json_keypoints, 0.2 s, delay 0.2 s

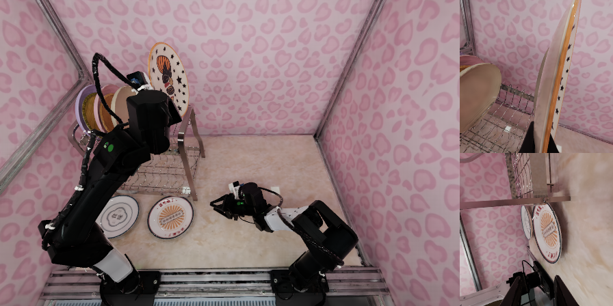R 247 4 117, 22 91 -34, -12 -32 -94, 32. L 366 138 537, 97 20 -14, 23 -95 23, 7. Camera -122 -60 890, 64 0 -77, -1 -100 -1
{"right": {"points": [220.7, -105.3, 157.9, 250.2, 12.6, 140.9, 244.2, -4.2, 92.5]}, "left": {"points": [249.7, 114.3, 554.0, 369.2, 125.0, 540.5, 363.1, 150.9, 534.3]}}

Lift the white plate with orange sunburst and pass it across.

{"right": {"points": [216.8, -62.1, 137.8, 242.4, 52.4, 101.6, 236.6, 27.7, 56.4]}, "left": {"points": [258.9, 165.0, 566.7, 376.0, 183.1, 545.3, 371.2, 202.5, 544.5]}}
